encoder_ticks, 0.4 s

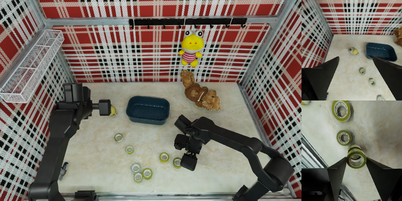R joints 39 95 64 -61 0 -25, 214 -130 73, -3 -2 -100, 90 -44 -2, 45. L joints 0 70 73 -44 0 -1, 351 307 287, 75 1 -66, 2 -100 0, 86. Camera -122 55 877, 64 0 -77, -1 -100 -1
2492,3127,2780,1351,2045,1765,45,2049,2841,2881,1542,2043,2041,86

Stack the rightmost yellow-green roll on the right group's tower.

2495,3138,2743,1408,2042,1771,39,2049,2841,2881,1542,2043,2041,86
